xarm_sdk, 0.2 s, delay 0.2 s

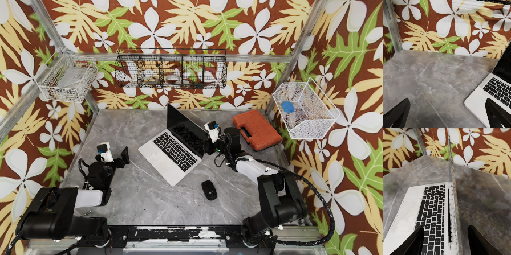R 394 -112 163, 62 70 -36, 69 -70 -18, 55. L 351 300 129, 99 -1 -14, 1 -99 12, 94. Camera -118 -57 882, 63 -1 -78, 0 -100 1
right.set_servo_cartesian([394.2, -112.4, 163.4, -152.9, -66.2, 19.3])
right.set_gripper_position(500)
left.set_servo_cartesian([351.1, 300.5, 129.3, 138.1, -79.3, 42.1])
left.set_gripper_position(850)

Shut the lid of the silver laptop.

right.set_servo_cartesian([395.2, -115.6, 158.6, -154.4, -69.1, 21.3])
